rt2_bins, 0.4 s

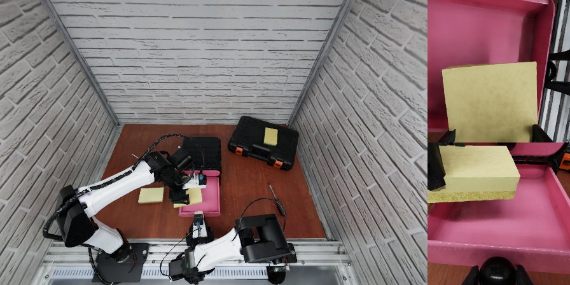R 106 -9 97, 93 9 -37, 10 -100 1, 31. L 184 45 160, -8 -33 -94, -99 -11 12, 59. Camera -116 -56 882, 63 -1 -78, 0 -100 1

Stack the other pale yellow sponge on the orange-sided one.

0 128 128 128 128 128 128 199 129 128 128 128 128 128 126
